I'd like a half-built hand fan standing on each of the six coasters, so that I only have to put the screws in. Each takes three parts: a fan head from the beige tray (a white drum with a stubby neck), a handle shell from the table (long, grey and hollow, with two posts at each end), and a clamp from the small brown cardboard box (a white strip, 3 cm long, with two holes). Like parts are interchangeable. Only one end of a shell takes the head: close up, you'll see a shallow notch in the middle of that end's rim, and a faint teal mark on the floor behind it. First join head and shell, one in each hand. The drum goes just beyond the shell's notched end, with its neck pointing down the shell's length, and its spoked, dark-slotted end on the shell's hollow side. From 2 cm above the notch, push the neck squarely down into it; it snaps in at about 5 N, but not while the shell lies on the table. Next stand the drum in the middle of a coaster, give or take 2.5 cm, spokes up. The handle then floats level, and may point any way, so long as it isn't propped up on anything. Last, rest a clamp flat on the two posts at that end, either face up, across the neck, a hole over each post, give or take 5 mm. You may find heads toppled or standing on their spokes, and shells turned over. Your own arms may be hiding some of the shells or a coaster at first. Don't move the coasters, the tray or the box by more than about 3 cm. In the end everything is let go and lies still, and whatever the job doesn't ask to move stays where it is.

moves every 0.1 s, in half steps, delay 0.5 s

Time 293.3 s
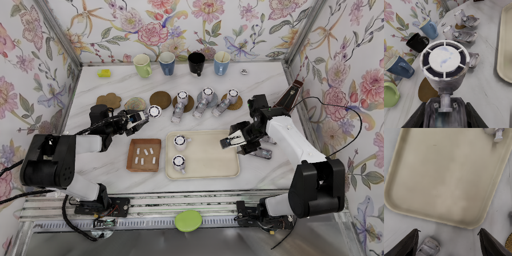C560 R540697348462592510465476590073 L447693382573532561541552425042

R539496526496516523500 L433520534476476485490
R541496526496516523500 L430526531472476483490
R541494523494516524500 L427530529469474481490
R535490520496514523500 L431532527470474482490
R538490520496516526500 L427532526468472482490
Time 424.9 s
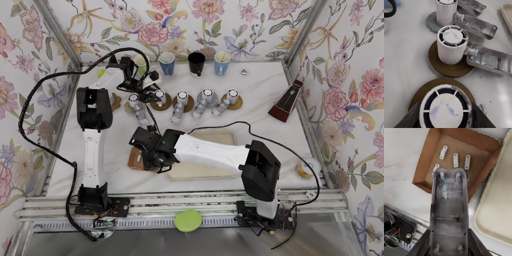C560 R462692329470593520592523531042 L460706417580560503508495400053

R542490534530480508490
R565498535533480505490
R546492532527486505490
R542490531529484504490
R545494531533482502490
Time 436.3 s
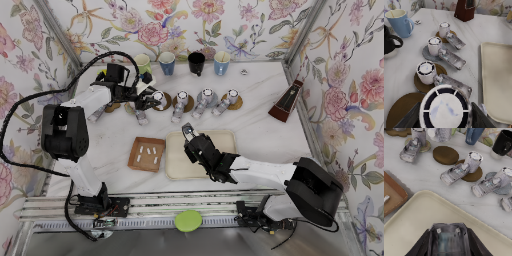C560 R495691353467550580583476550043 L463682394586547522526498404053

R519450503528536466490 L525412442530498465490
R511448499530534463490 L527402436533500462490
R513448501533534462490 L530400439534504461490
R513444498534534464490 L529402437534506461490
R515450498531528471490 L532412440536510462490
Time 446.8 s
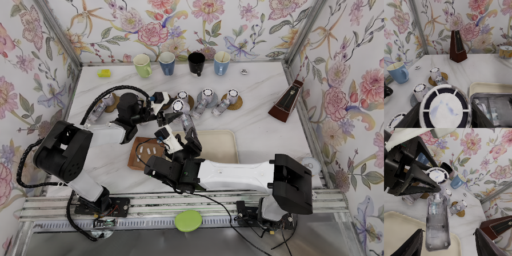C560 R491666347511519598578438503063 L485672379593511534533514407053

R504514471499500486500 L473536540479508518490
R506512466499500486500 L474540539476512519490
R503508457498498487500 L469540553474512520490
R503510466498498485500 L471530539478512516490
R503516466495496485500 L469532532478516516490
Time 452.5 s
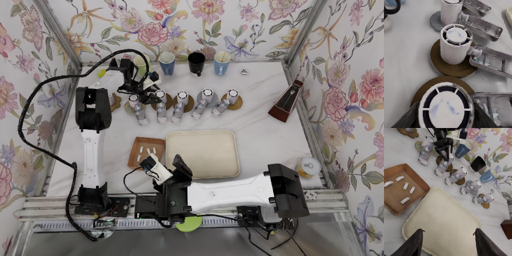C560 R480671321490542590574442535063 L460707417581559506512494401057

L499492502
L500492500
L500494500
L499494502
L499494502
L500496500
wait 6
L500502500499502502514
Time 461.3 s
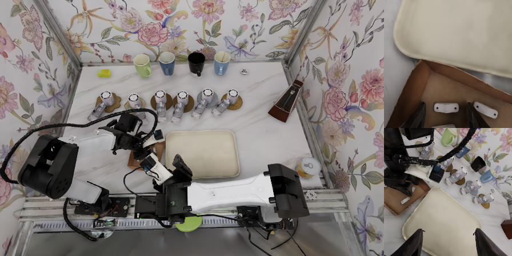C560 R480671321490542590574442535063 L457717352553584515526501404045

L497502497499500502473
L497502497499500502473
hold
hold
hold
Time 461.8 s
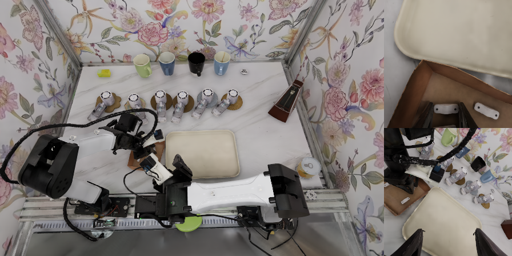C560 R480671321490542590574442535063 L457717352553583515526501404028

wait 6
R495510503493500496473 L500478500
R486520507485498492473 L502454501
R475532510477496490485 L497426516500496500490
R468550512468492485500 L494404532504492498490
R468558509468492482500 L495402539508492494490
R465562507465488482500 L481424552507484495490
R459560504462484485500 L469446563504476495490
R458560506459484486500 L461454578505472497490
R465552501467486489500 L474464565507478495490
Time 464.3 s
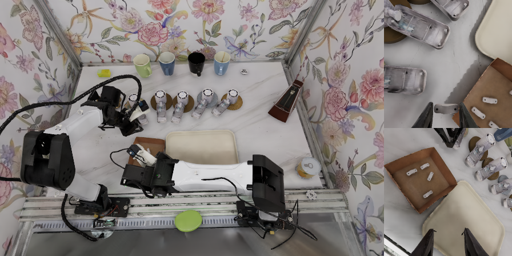C560 R468684328487571569563452561037 L442701372544586524552497415028

R441550507468470506500 L433470577511472496490
R448544505473474506500 L446472564513478498490
R449546503475472507500 L447472560513478498490
R446544501475468510500 L442472560513478498490
R440548508473466513500 L428470570513474498490
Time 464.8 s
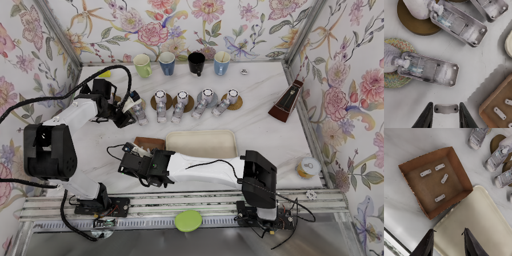C560 R462689329482580557556461573037 L432700381539587530565497424028

R448540505477472511500 L439472561513478498490
R447538506478470513500 L440474554511480499490
R445536505478466516500 L434474551511478499490
R440538511479464518500 L420474558513474501490
R451536507481470515500 L432474550513478501490
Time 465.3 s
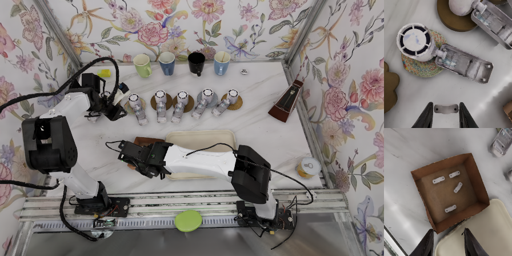C560 R456695332474586544548472583037 L420699390534587536576497435028

R451534507483468517500 L432478547513480501490
R451528505483466520500 L434480548513480501490
R450526509484466521500 L428480549513480501490
R454526510486468522500 L431480546513480501490
R460520503488474516500 L453478538513486501490
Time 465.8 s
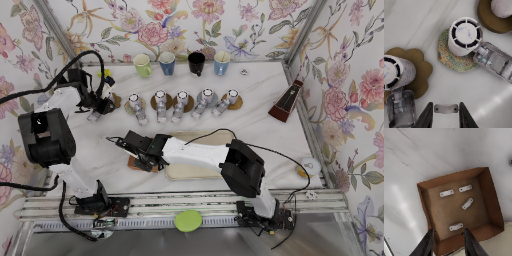C560 R450701336465588532538482591037 L406699397528587541585498447028

R464516498488476516500 L474488536513492501490
R466516497490476515500 L485496535514496502490
R469516499490478515500 L487502536516496500490
R472516502491480513500 L487504536516496500490
R474516499491482513500 L488504532514496502490
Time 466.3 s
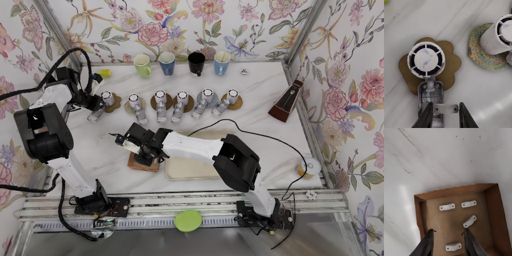C560 R445705340455587523528490595037 L394700401522587544591498458028

R474514499492482512500 L488506529513496501490
R474514499492482512500 L489506528513496501490
R477516499492484512500 L489506528513498501490
R480516498491484511500 L489502525513498501490
R481514497492486509500 L490498523513498501490
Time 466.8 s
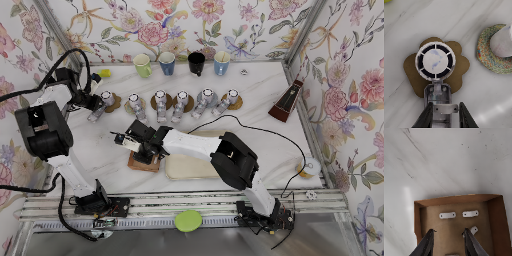C560 R442706341450585518522493597037 L392702403521587545592498460028

R483516495492488509500 L490492523513498501490
R483516493492488509500 L491490522513498501490
R483514493493488508500 L491488522513498501490
R485516492492490506500 L491490522510498501490
R487516491492490506500 L493490517510498501490
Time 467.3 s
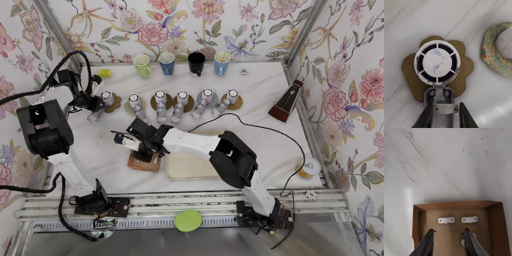C560 R441706342447583515518494598037 L392706404521587545592498461028

R488514492493492505500 L495492514507498501490
R491506495493494505500 L499492510
R493500496496496505500 L502496504
R496496499
R497496500
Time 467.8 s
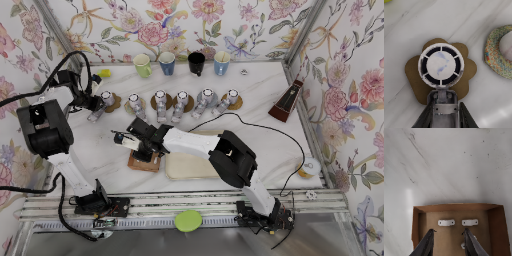C560 R440707342445583514516495598037 L391705405520586547592500461028

hold
hold
hold
hold
hold
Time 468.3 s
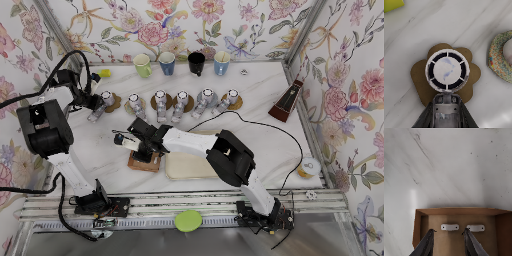C560 R439708341443582509513498599037 L391705407519584550593501462028

hold
R502514504 L501504498503502500490
R503526505504502501500 L502510501506504500490
R503528505 L502508501506504500490
R507540504 L501502508510504501490
R511546502 L498498511511504502490
R513548501 L499500510509504502490
R514550499500504494500 L496496510509504502490
R513540501500504494500 L496494510509504502490
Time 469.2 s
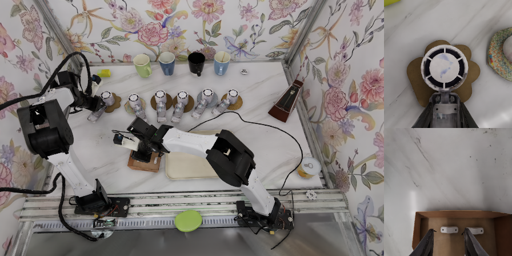C560 R438708342441580510513498599037 L391707405520585549593500462028

R514538499498504493500 L499496507506504502490
R517536499498502493500 L498498506506504502490
R518540497498502493500 L498498506506504502490
R520542496497502492500 L498498506506504502490
R518538497497502492500 L498498506506504502490
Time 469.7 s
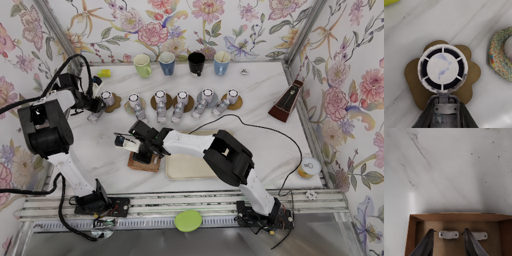C560 R438712342440580510513497599037 L391708406520583551592501462028

R517532496498502493500 L498496506506504502490
R517526496498502493500 L498496506506504502490
R517524496498502493500 L499494504504504501490
R517524496498502493500 L499494504
R515522498498502493500 L497496503
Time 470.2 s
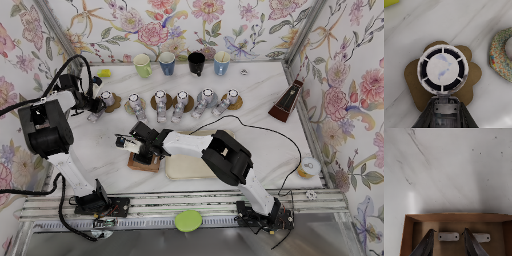C560 R438715342441580510513497599037 L391708406520583552592502462028

R511516499 L497496503
R506508502 L497496503
R504504501
hold
hold
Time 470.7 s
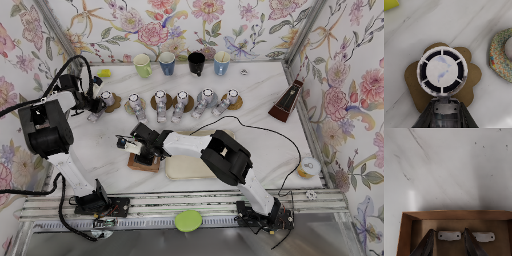C560 R439717342442581510513498599037 L392708407521582553592503460028

hold
R501502498500500500463 L499498502502500501514
R501502498500500500463 L499498502502500501513
R501502498500500500473 L499498502500500500512
R501502498500500500473
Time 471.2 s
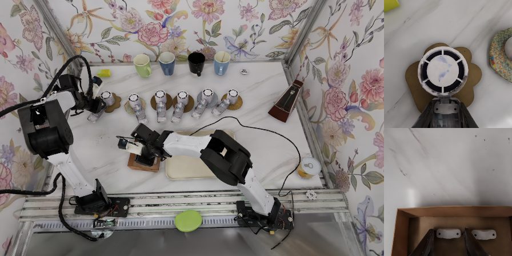C560 R440718342443582510514497599037 L391708407521582553592503460028

R501502498500500500473
hold
hold
hold
hold
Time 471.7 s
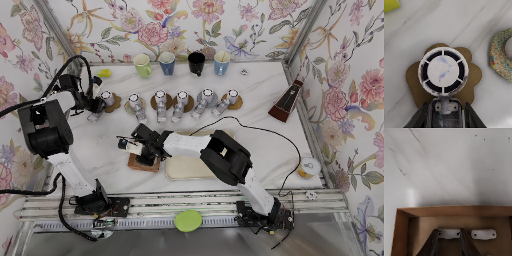C560 R440718342443582510514497599027 L391708407521582554592503460040

hold
hold
hold
hold
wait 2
R500476500 L498484499500498500505
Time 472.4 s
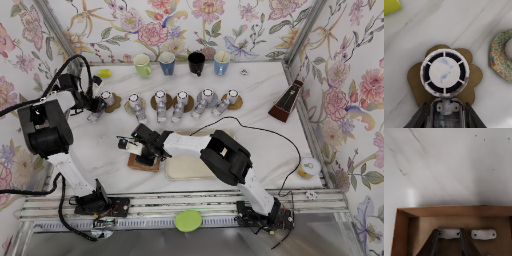C560 R440718342443582510514497599027 L391708407521582554592504460040

R500452500 L495466496500498497505
R505420510498508499490 L501442487500500494500
R508388521498516496490 L506422478500502494500
R513380540500532497490 L537430464500516494500
R518382556500544500490 L564444455500528497500
R520408544502536501490 L558468461498526499500
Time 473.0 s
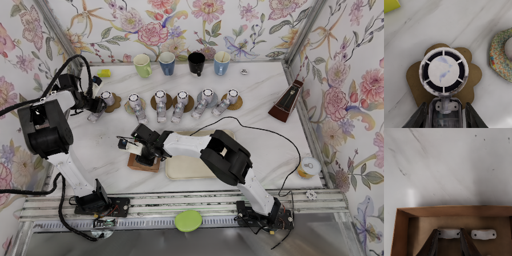C560 R440718342443582510514497599027 L391707407521582553592503460043

R527428545500540500490 L570492457496532499500
R527434548500544500490 L579508450494536498500
R517434539503536503490 L564508455496528499500
R516426549505540504490 L570506450496532499500
R522428554505546504490 L573502447498534499500
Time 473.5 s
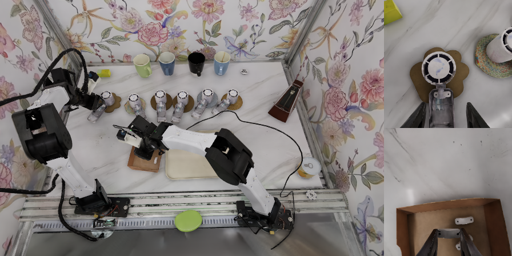C560 R442709347450585515527498596027 L393698404526582552589500455044

R517434544505536504490 L558500455500528500500
R523438550505542504490 L567504447498532499500
R532442552504546501490 L570504444500536497500
R537440561506554502490 L581508432498542496500
R541442568507556504490 L587508425498544496500
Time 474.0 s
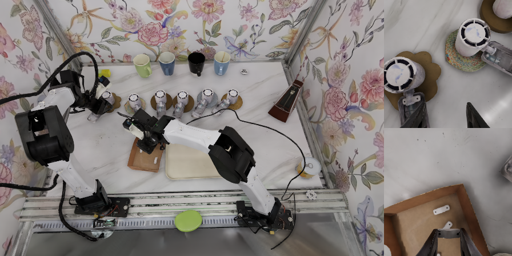C560 R448706354459588524548498588027 L404699398535583543580498440044

R532458552506544502490 L563502441500532497500
R536468553506544500490 L561500439500532497500
R538470557506546500490 L564500436500534497500
R529474549506538500490 L553502443498528496500
R538480560507540501490 L560504435498532496500
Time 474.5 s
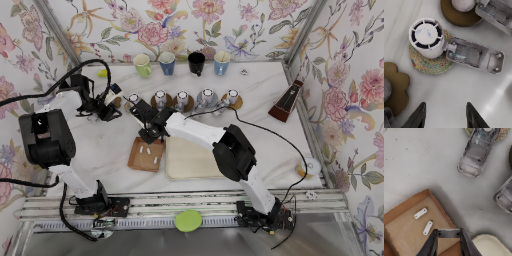C560 R453700363467588535569497572027 L417701390544583534565497424044

R544484568508542499490 L559504432498532496500
R537484561508538499490 L553504437498528496500
R540486570508540499490 L558502431498532496500
R543488572510542501490 L558502428498532496500
R538488566510538501490 L552504429498528496500
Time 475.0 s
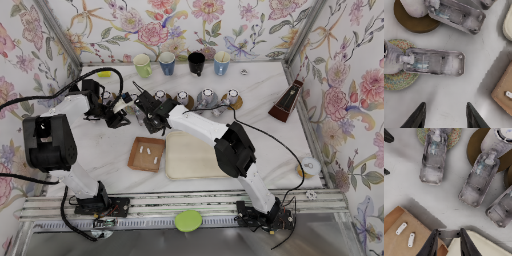C560 R460697373478587544585495553027 L428702381550583525548497413044

R544486562510542501490 L557504423498532496500
R544482560510544501490 L558504418500532497500
R534476549509538502490 L551504427498528499500
R537474543509540502490 L550504422498530499500
R541474538509542502490 L550506422500530500500
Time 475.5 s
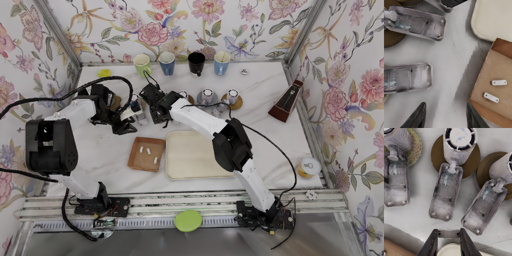C560 R467699386490586549595493532027 L437703372555582515532497405044

R538474533509538502490 L543508424497526500500
R542480531510540501490 L543508421499528502500
R542482528510540501490 L535510427500526503500
R540482527510538501490 L529512427500524503500
R533482521510530501490 L520510443500518503500
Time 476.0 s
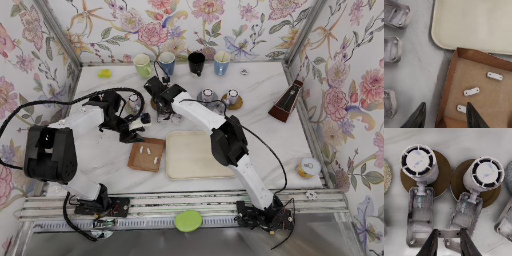C560 R474699396500585553599494509027 L448704361557582506513498401044

R528494517508522499490 L511508457500512503500
R519502514507516498490 L508508464500510503500
R515510513505512497490 L505510464500510503500
R512514513505510497490 L503510466499510504500
R511514515505508497490 L501510469499508504500
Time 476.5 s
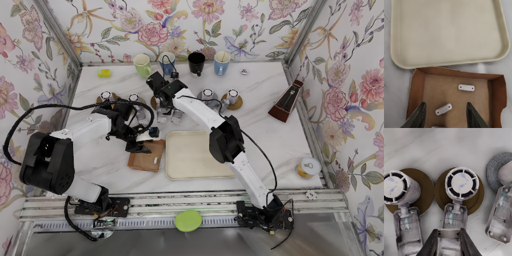C560 R480698401510583555599496488027 L456705349556582496495498400044

R511512515507506498490 L499508470499506504500
R510510516507506498490 L498510469499506504500
R510508516507506498490 L498510469500506506500
R505494518508506499490 L498510472500506506500
R505492515508506499490 L496508478500504506500
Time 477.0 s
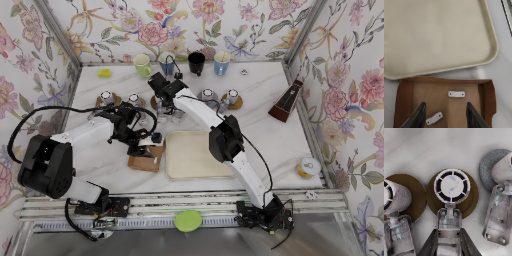C560 R482701403514583554598496481027 L459705345556582493489499401044

R505492512506506500490 L493508481
R504490511507504501490 L492508482
R504488511507504501490 L493508483
R504486511508504499490 L493510483
R503484508507504498490 L493508486
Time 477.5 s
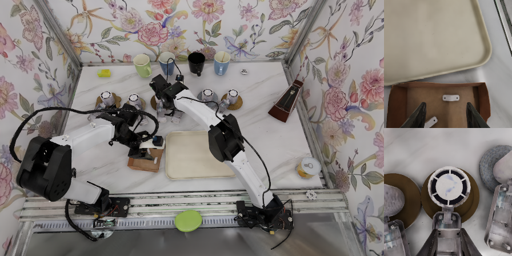C560 R483705403515583554598495479027 L460706342556583491485499401044

R502486507 L494504492
R500488506 L498502496
R500492503
hold
R501502496
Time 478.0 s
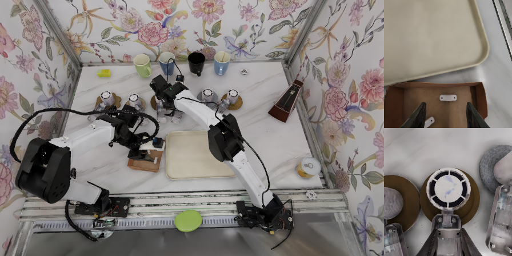C560 R484705404516582554597495478027 L459706341555583491484499401044

R500504497
hold
hold
hold
hold
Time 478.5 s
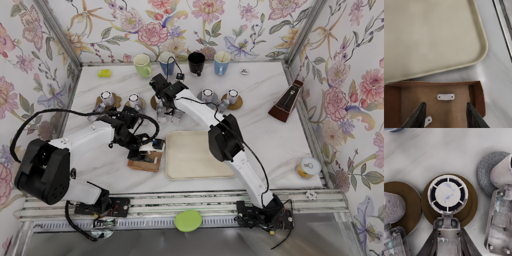C560 R484703405517581556597496477027 L459707340554584491484500401044

hold
hold
R499508502 L502516504500498497500
R497516503 L506530508503496497500
R496518505 L506530508
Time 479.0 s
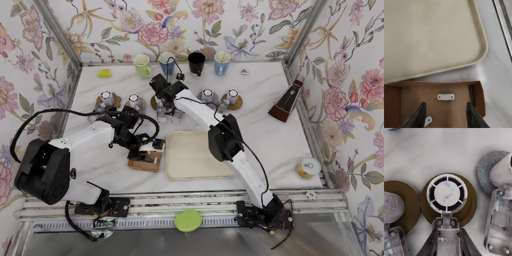C560 R484704405517581556597495477027 L459707340554584491484500401044

R498520506500502503490 L508530512
R496518507 L508526515
R496514507 L507528514
R496514507 L506526511
R498512506 L505520510
R498512506 L505518507
R499512504 L503520505498500499500
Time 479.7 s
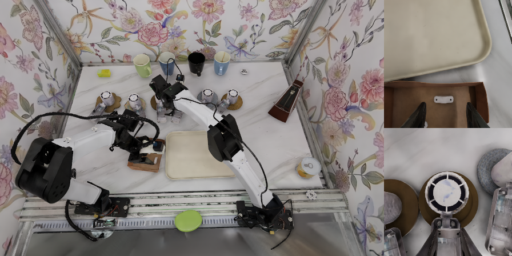C560 R484705405518581555597495477027 L459711340554584492486500401044

R499514504 L502522501
R500512506 L502518501
R500514506 L503512503
R500514503 L503506505
R502512504 L503506505
